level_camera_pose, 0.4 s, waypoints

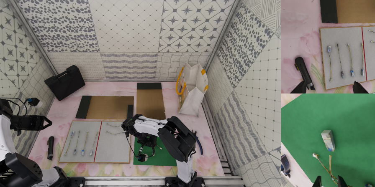R 73 847 316, 46 89 0, -82 43 38, 23. L -479 667 352, 25 87 42, 97 -22 -11, 63. Camera 896, 0 77 63, 100 0 0
R518712329546589500418543538023 L380667338525587542597478489063

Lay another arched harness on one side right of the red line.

R520717328552585495421550535023 L380667338525587542597478489062
